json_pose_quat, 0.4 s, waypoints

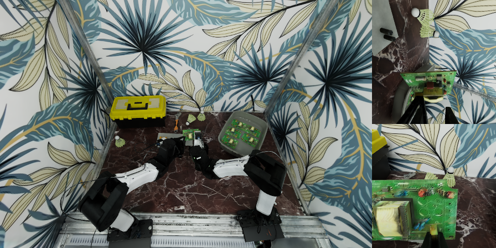R 385 -45 146, 97 -4 -24, -2 -100 7, 7. L 368 32 182, 79 -53 -32, 39 1 92, 22. Camera -93 67 887, 63 -6 -78, -9 -100 1
{"right": {"position": [0.385, -0.045, 0.146], "rotation": [0.034, 0.787, 0.011, 0.616], "gripper": 0.007}, "left": {"position": [0.368, 0.032, 0.182], "rotation": [0.541, 0.670, 0.461, 0.214], "gripper": 0.022}}

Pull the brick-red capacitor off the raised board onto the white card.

{"right": {"position": [0.386, -0.044, 0.150], "rotation": [0.029, 0.783, 0.006, 0.621], "gripper": 0.000}, "left": {"position": [0.400, 0.017, 0.166], "rotation": [0.528, 0.670, 0.477, 0.212]}}
